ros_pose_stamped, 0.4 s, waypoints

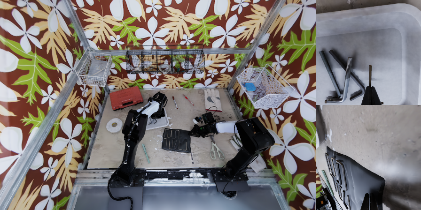R 274 -120 17, 12 68 -72, -12 -71 -69, 0. L 418 106 40, 20 0 -98, 3 -100 1, 2. Camera -118 114 892, 61 -1 -79, -5 -100 -2
right_pose: {position: {x: 0.2744, y: -0.1204, z: 0.0171}, orientation: {x: -0.925, y: 0.077, z: -0.035, w: 0.371}}
right_gripper: {position: 0.0000}
left_pose: {position: {x: 0.4178, y: 0.1059, z: 0.0399}, orientation: {x: 0.995, y: 0.014, z: 0.101, w: 0.004}}
left_gripper: {position: 0.0019}

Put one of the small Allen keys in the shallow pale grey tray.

right_pose: {position: {x: 0.2707, y: -0.1284, z: -0.0028}, orientation: {x: -0.938, y: 0.086, z: -0.022, w: 0.334}}
left_pose: {position: {x: 0.4247, y: 0.1058, z: 0.0483}, orientation: {x: 0.993, y: 0.011, z: 0.118, w: 0.008}}
left_gripper: {position: 0.0000}
